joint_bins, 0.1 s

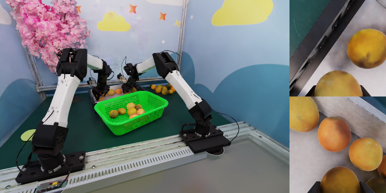R joints 26 143 119 -26 1 -20, 573 -40 52, 58 25 -77, 62 -75 22, 48. L joints -23 136 116 -58 -18 -69, 486 155 54, 30 21 -93, 73 -68 8, 51. Camera -402 90 432, 88 -26 -40, -28 -96 0

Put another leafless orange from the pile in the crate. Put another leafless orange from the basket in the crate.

128 129 127 130 128 128 114 129 132 137 124 128 129 122
